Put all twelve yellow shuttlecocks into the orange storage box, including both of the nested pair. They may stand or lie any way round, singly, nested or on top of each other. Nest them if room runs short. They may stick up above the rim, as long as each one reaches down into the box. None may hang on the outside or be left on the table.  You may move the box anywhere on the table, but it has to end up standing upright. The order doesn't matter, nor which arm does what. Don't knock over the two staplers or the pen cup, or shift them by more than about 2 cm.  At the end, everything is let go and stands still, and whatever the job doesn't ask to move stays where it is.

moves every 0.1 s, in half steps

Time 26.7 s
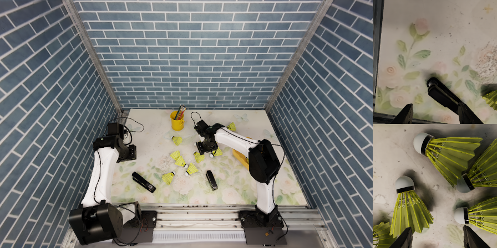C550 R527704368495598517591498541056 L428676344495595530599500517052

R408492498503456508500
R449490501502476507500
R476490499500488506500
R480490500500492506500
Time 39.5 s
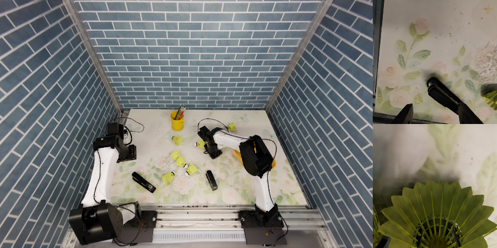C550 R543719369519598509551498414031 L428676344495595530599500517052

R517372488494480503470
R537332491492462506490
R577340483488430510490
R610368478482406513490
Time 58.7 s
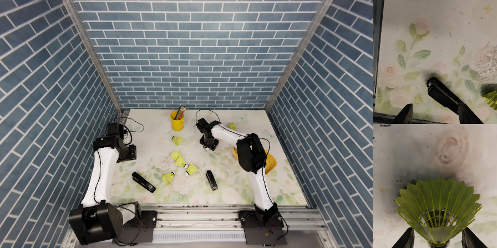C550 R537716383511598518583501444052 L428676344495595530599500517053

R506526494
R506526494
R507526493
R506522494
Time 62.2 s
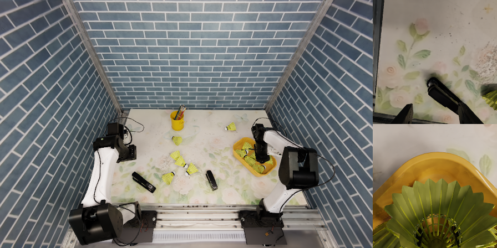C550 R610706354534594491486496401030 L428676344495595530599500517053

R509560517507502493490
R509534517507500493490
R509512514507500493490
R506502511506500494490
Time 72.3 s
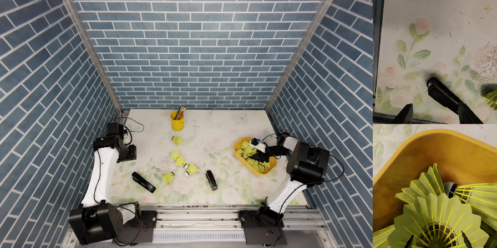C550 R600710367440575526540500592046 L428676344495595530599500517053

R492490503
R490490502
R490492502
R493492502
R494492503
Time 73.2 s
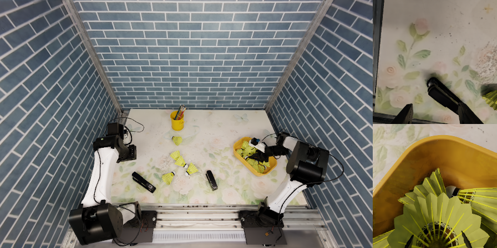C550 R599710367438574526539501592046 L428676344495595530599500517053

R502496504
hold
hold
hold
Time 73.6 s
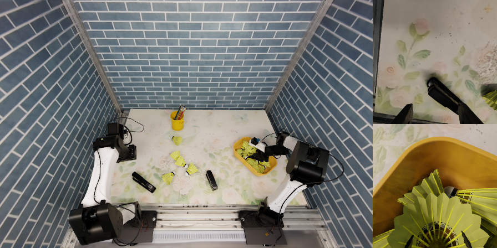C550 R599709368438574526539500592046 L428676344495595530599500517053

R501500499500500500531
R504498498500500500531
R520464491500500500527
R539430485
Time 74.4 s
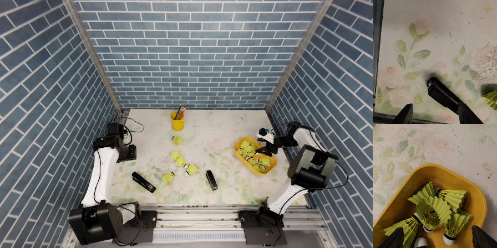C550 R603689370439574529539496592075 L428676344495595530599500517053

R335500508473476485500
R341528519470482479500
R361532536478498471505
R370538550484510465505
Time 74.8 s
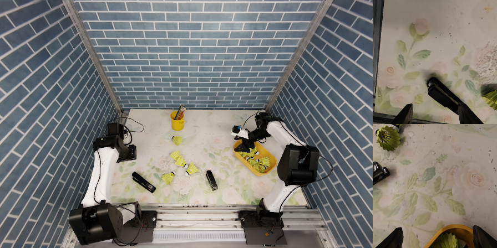C550 R568689371441580506519507598078 L428676344495595530599500517053

R370540555489522465500
R369538565496532466500
R369536571504542473500
R367534575509550476500
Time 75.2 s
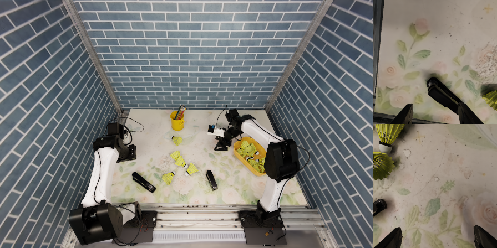C550 R542694375453588503525510596080 L428676344495595530599500517053

R363530582514556483500
R359526587518560490500
R356524590521562498500
R356524590521562504500
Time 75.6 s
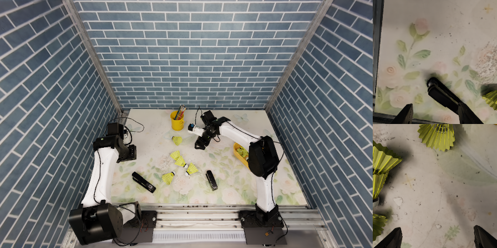C550 R516699381459590514543506590080 L428676344495595530599500517053

R355520591521558509500
R356516590522554512500
R380510579520544511500
R403506570517534508500
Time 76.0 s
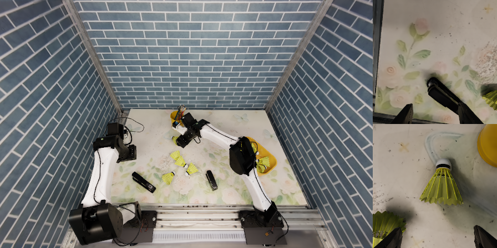C550 R491703389459587526559504581080 L428676344495595530599500517053

R450500555513526504500
R487498543510520501500
R512502528507516498500
R511500527508512497500
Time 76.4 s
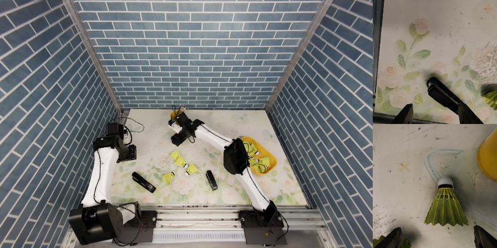C550 R486704391459586529563504577080 L428676344495595530599500517053

R509500528510510498500
R509500528510508498500
R506498525510506498500
R500498520508504500500
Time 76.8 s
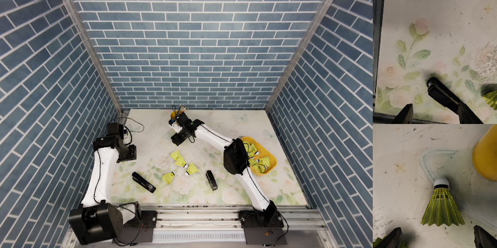C550 R487704392461586532565502576080 L428676344495595530599500517053

R497498514506502503500
R497500509
R499502504
R501506501
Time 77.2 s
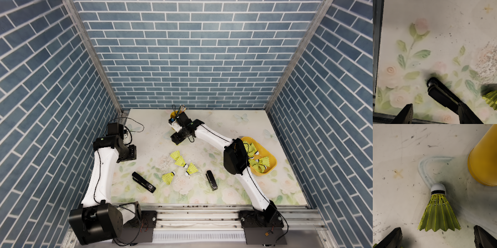C550 R486703394460585535566500576080 L428676344495595530599500517053

R503508497
R504508496
R503508494
R501506496
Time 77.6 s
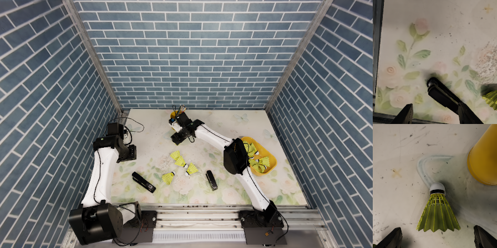C550 R487703394460585534566500575080 L428676344495595530599500517053

hold
hold
R496516507
R489530517
R482550524500500497500
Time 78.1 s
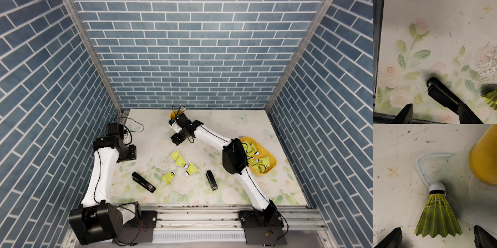C550 R486708395461586534566501575080 L428676344495595530599500517053

R478554529
R482548522
R483538517
R483518517504500504500
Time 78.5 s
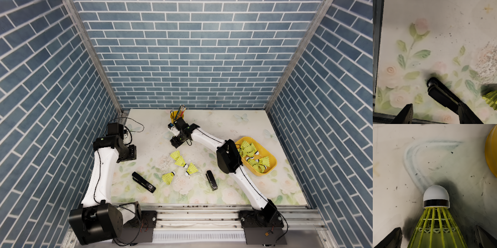C550 R484719397463587531566501575080 L428676344495595530599500517053

R482504519506500506500
R485492516506500506500
R490492510504500504500
R493490507
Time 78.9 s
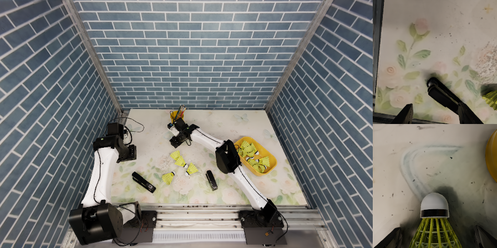C550 R483720398462587533566500575080 L428676344495595530599500517053

R494492506
R494492506
R494492506
R496492504
R494492503
R496492504
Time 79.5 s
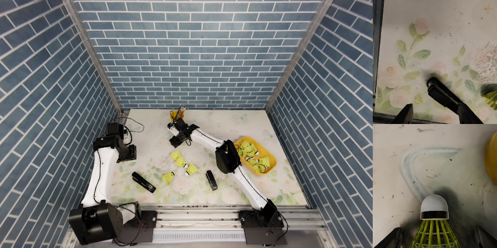C550 R483720399462586533566500575080 L428676344495595530599500517053

R497494503
R499496501
hold
hold
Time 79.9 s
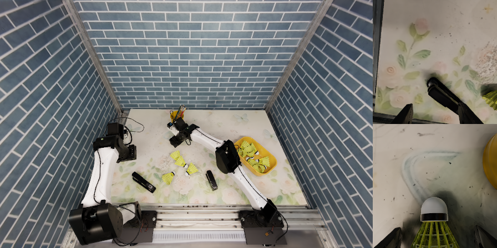C550 R483719399461586534566500575080 L428676344495595530599500517053

R500498497500500500460
R501494499500500500460
R508456491501500501460
R515418484501500501460
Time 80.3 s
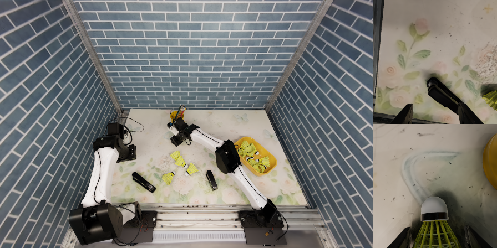C550 R483719399461586534566500575059 L428676344495595530599500517053

R533366477507494498460
R547314473514488500460
R563284474522476494490
R576282476527468487490
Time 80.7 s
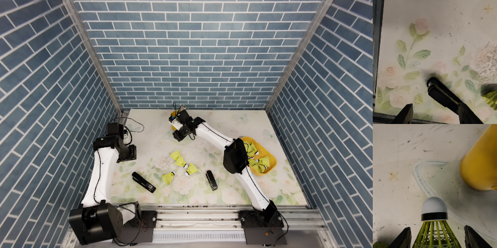C550 R488696397459583537562495578059 L428676344495595530599500517053

R611338465518460473490
R639390453509458459490
R671444439495454448490
R685476431484452441490
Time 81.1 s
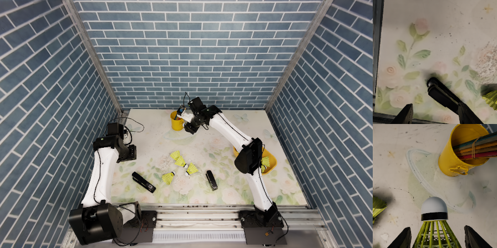C550 R508677395466587537547482586059 L428676344495595530599500517053

R691494425483448442490
R691500419482446447490
R689494415483444454490
R682480422488442461490
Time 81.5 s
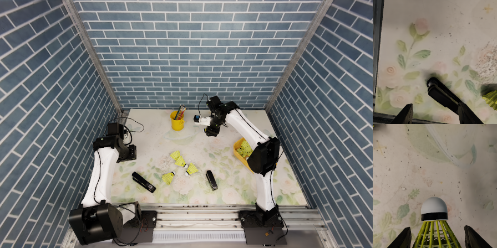C550 R538679388483596523524482595059 L428676344495595530599500517053

R679478425487444468490
R677482425485446472490
R675488421482452475490
R672492418478456479490
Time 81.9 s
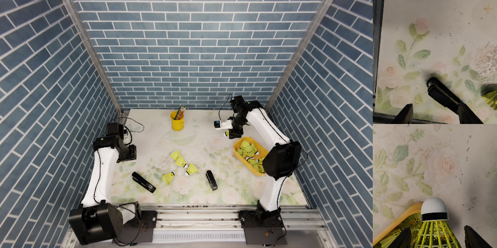C550 R567677382491598515505485599059 L428676344495595530599500517053

R669490418477462484490
R666490418476468488490
R655512416474474492490
R642530415476478496490
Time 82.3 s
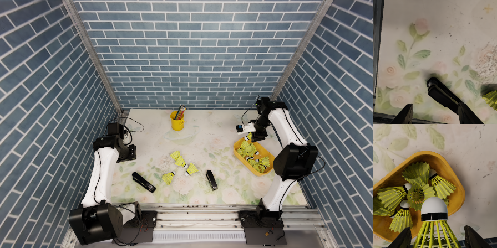C550 R597679376496600507498493600059 L428676344495595530599500517053

R607546423479482499490
R578548439486486500490
R537526461494486500490
R508504474499486499490
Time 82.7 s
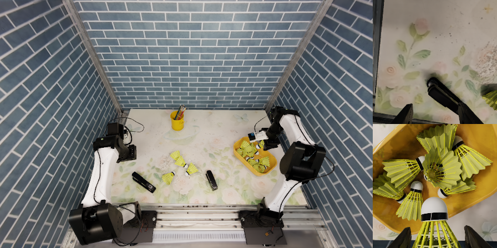C550 R611687370496600500496500600059 L428676344495595530599500517053

R495488479500488500490
R491486475497490500490
R491486472496492502490
R491486469494494500490
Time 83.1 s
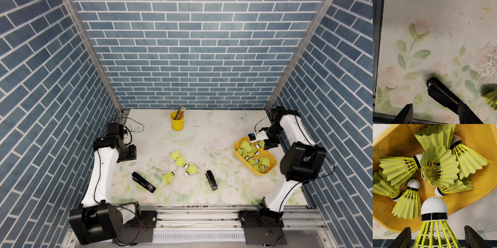C550 R611687370497600502494498600059 L428676344495595530599500517053

R491488472494496500490
R492494476493496502490
R493502485493498502490
R494504492
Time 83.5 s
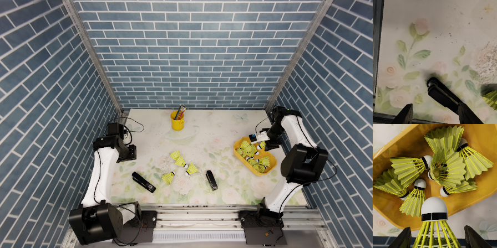C550 R610685367496600500492500600059 L428676344495595530599500517053

R497504497
hold
hold
hold
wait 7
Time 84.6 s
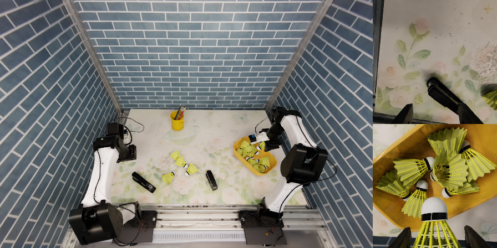C550 R610685367496600499492501600059 L428676344495595530599500517053

hold
hold
hold
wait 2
R510532493503500491490
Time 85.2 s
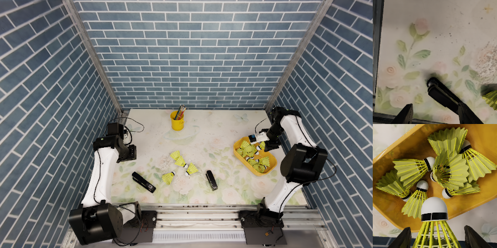C550 R610686367496600498492501600059 L428676344495595530599500517053

R519568485504500482490
R518600484504498473490
R517602500511496466490
R513584521519496471490
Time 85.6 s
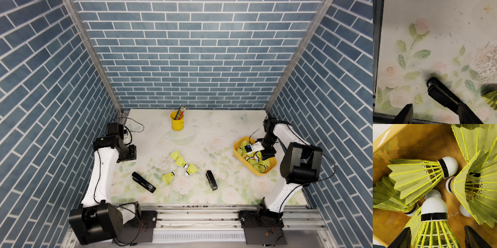C550 R611704361506599492489509599059 L428676344495595530599500517053

R515574528521498478490
R516540529520502488490
R513518524515502493490
R507506515510502496490
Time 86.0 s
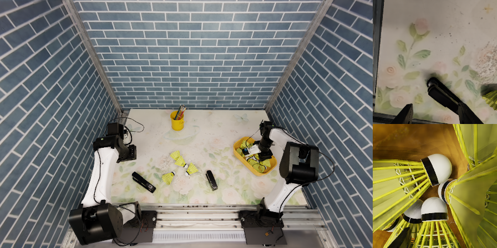C550 R612710365512599500489502599059 L428676344495595530599500517053

R504506504
R503506497
R501506496
R500502494500500500524
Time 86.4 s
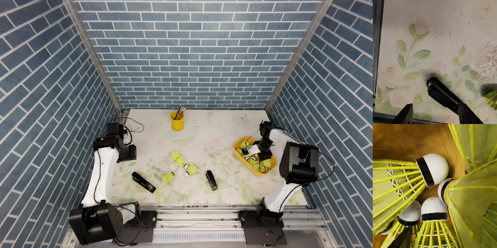C550 R612711365513599501489501599060 L428676344495595530599500517053

R500496497500500500524
R497454497500500500521
R493412496
R467368494501498499500
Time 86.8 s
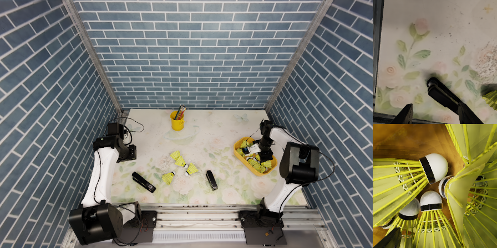C550 R612706365513599500490501599081 L428676344495595530599500517053

R443340490503494500500
R390386467500478503500
R355446450496466504500
R332496436492458506500
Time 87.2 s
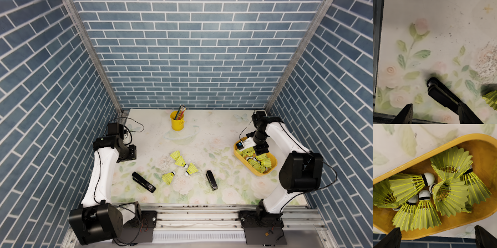C550 R594690364513599507474497597081 L428676344495595530599500517053

R329514442492456506500
R331514454496460510471
R329510462500462511471
R328510466500464514485
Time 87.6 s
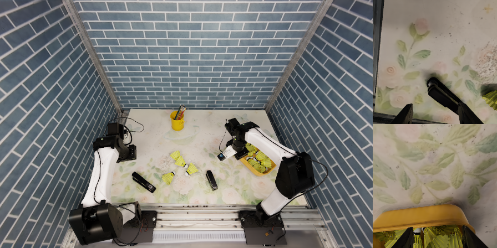C550 R565693357510599507449499586053 L428676344495595530599500517053

R327516467497466514500
R325520471496472513500
R320516477497474514500
R316512476499478516500
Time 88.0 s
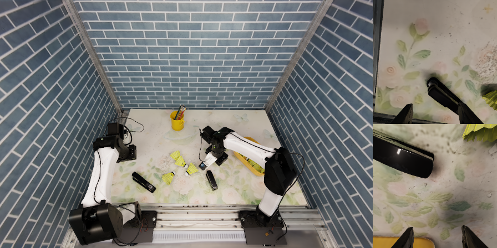C550 R537697351505600507432499574053 L428676344495595530599500517053

R317510475496482516500
R318512470495484514500
R321514467492486512500
R329516462490488507500
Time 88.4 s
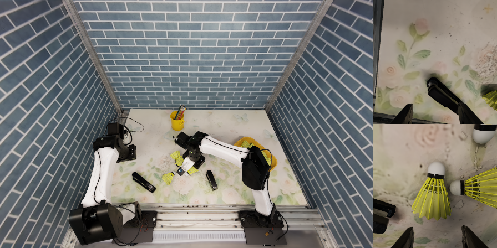C550 R506700347498600507424494564053 L428676344495595530599500517053

R336516460489488506500
R369514461489492503500
R400510463487494499500
R453506471489498495500
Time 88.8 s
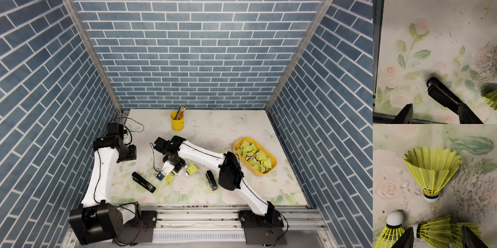C550 R483702344493600506420491560053 L428676344495595530599500517053

R490502479490500493500
R517502480488502492500
R512498487491502495500
R504498490493502499500
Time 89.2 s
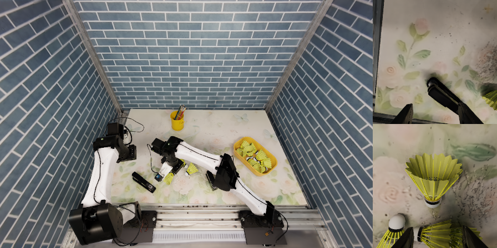C550 R481703342496600504420495560053 L428676344495595530599500517053

R500498492
R500500494
R498502496
hold
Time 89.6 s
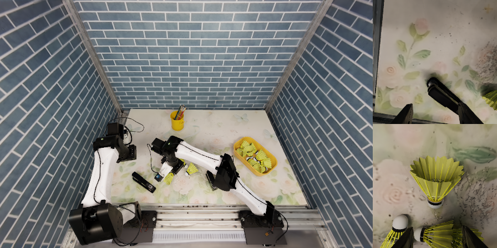C550 R481702341496600502420496560053 L428676344495595530599500517053

hold
hold
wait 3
R494518497500502500500
R489534495500506500500
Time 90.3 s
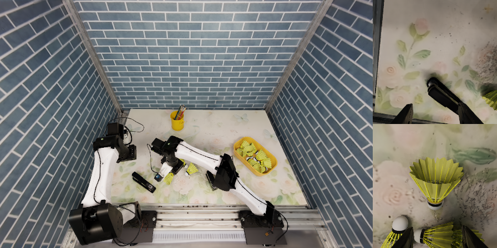C550 R481703341496600502421496561053 L428676344495595530599500517053

R489564495497508494500
R488586492494508489500
R490588490496504490500
R490572490
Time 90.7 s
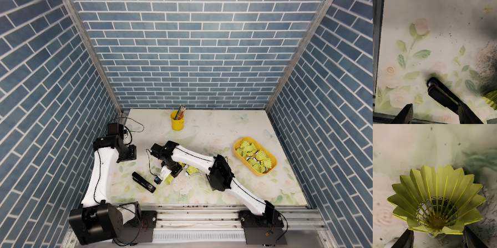C550 R481716340502600498423503564053 L428676344495595530599500517053

R490538493
R489522497503500506500
R487506499504498507500
R490504499503498506500
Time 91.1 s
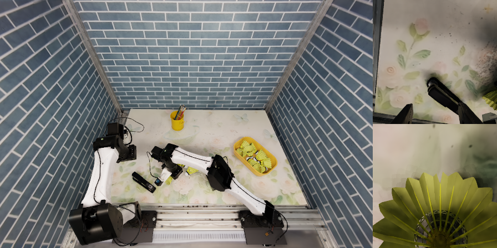C550 R481720340503600498424504564053 L428676344495595530599500517053

R490504499
R491502497
R493502496
R497502494
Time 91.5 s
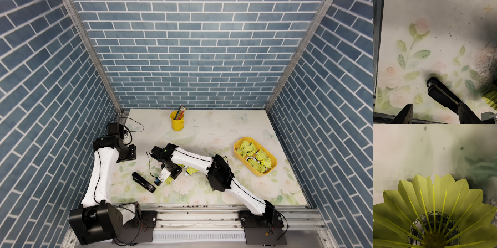C550 R480720340501600499424501564053 L428676344495595530599500517053

R497502494
R497502494
R497502494
R498502496
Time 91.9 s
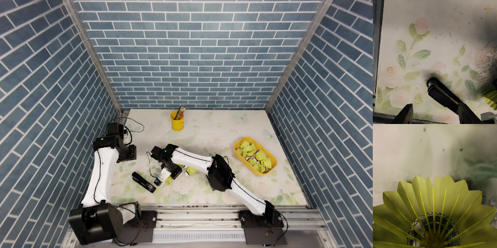C550 R480720340500600500423501564053 L428676344495595530599500517053

R498500496
R501502496
hold
hold
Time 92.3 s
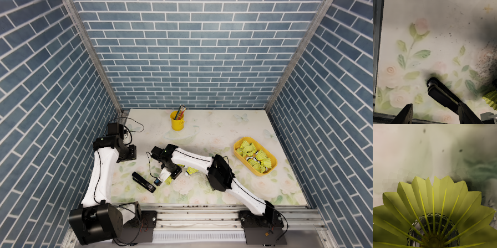C550 R480720340500600500423500564053 L428676344495595530599500517053

hold
hold
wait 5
R501500499499500499460
R501496499499500499460
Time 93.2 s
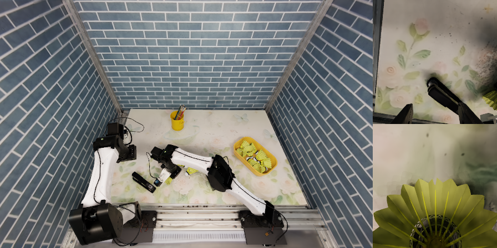C550 R479720339500600499423501564032 L428676344495595530599500517053

R501454501503500506466
R502412507507502513471
R513354512513512518471
R517298519518522525471
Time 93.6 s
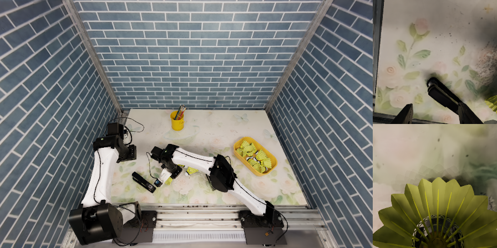C550 R481713338499600500423499564030 L428676344495595530599500517053

R530266526521536533490
R546262530522548535490
R576286539521564531490
R602314547516574527490
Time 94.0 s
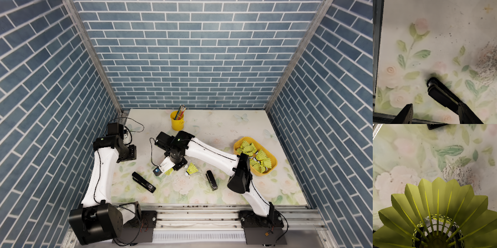C550 R484684338484598508435483574030 L428676344495595530599500517053

R643376559509590514490
R673426565503600503490
R688460566506610508490
R685468569513614518490
